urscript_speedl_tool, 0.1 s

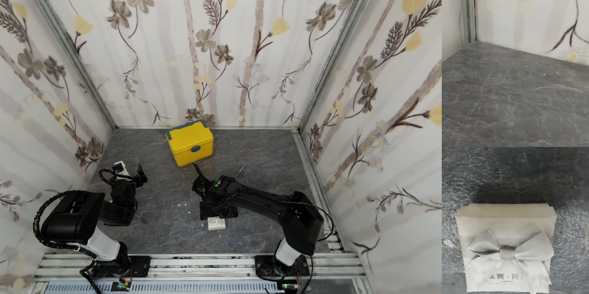R 0 796 297, -3 100 5, 99 2 10, 95. L -410 777 496, -28 16 94, 95 -9 30, 95. Camera 888, 1 77 64, 100 -1 0

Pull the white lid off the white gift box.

speedl(in_tool([0.003, -0.012, 0.001, 0.01, 0.03, -0.02]), a=5) # right
rq_move(0) # right
speedl(in_tool([0.000, 0.000, 0.000, 0.00, 0.00, 0.00]), a=5) # left
rq_move(0) # left
